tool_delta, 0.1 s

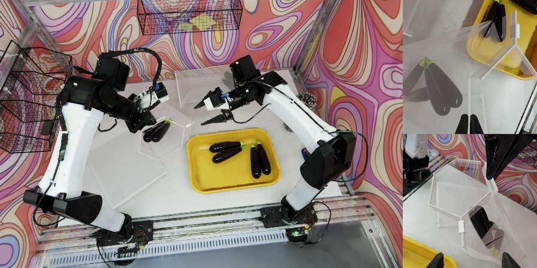R -13 564 399, -90 38 -23, -38 -38 84, 54. L -167 556 373, 42 87 24, 51 -1 -86, 1. Camera 865, -2 86 50, 100 3 0

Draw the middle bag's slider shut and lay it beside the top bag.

R498495498506508488501 L500500500500500500499
